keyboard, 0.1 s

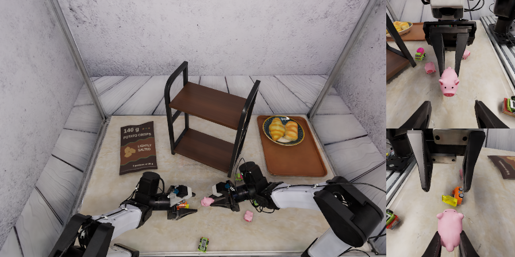R 73 807 362, -89 45 -5, -10 -8 99, 19. L -2 789 347, 93 34 12, 11 6 -99, 52. Camera 893, 0 74 67, 100 0 0

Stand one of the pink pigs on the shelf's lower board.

R> s1 x2 L> x1
